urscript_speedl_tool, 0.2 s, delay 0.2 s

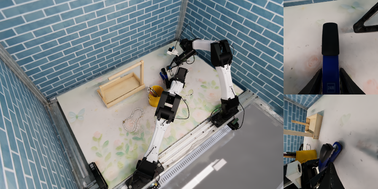R 206 863 860, -77 57 -29, 34 75 58, 0. L 185 912 769, -24 68 70, 94 -2 34, 40. Camera 934, 0 81 58, 100 0 0

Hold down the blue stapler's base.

speedl(in_tool([0.000, 0.000, 0.000, 0.00, 0.00, 0.00]), a=5) # right
rq_move(255) # right
speedl(in_tool([0.000, -0.002, 0.003, 0.00, -0.01, 0.00]), a=5) # left
rq_move(255) # left
